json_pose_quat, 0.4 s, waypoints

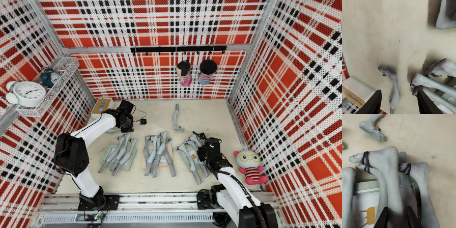R 266 -258 81, 72 15 -68, 31 -94 12, 27. L 403 188 121, 40 4 -92, -91 -11 -40, 48. Camera -128 -83 876, 64 1 -77, -1 -100 -2
{"right": {"position": [0.266, -0.258, 0.081], "rotation": [0.007, -0.902, -0.168, -0.398], "gripper": 0.027}, "left": {"position": [0.403, 0.188, 0.121], "rotation": [0.152, -0.731, 0.651, -0.136], "gripper": 0.048}}

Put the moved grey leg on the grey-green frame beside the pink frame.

{"right": {"position": [0.272, -0.261, 0.071], "rotation": [-0.001, -0.898, -0.155, -0.413], "gripper": 0.006}, "left": {"position": [0.436, 0.293, 0.094], "rotation": [-0.008, -0.718, 0.684, -0.126]}}
